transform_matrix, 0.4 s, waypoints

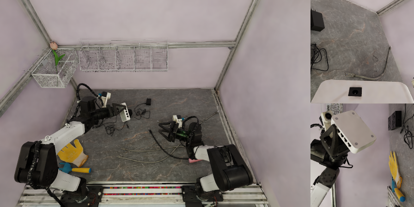R 281 -101 179, 36 93 -3, -5 -1 -100, 61. L 393 127 210, 53 -78 -33, -33 -55 77, 69. Camera -121 -73 878, 64 0 -77, 0 -100 -1
right matrix: 0.932 -0.051 0.359 0.281 -0.360 -0.009 0.933 -0.101 -0.045 -0.999 -0.026 0.179; gripper: 0.061
left matrix: 0.778 -0.332 0.534 0.393 0.301 -0.549 -0.780 0.127 0.552 0.767 -0.327 0.210; gripper: 0.069

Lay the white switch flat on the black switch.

right matrix: 0.936 -0.022 0.352 0.279 -0.352 0.004 0.936 -0.101 -0.022 -1.000 -0.004 0.185; gripper: 0.060
left matrix: 0.659 -0.530 0.533 0.412 -0.296 -0.835 -0.464 0.227 0.691 0.148 -0.707 0.171; gripper: 0.028
